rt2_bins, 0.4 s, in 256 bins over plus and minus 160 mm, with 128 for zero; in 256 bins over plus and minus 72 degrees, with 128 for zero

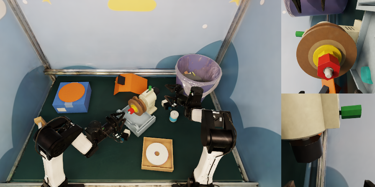R 489 -213 162, 69 71 -17, 19 5 98, 76. L 343 36 113, 71 -70 -6, -11 -3 -99, 53. Camera -133 -43 882, 64 -2 -76, 0 -100 2

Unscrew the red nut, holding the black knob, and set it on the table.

0 143 144 105 127 126 133 41 128 128 128 128 128 128 106
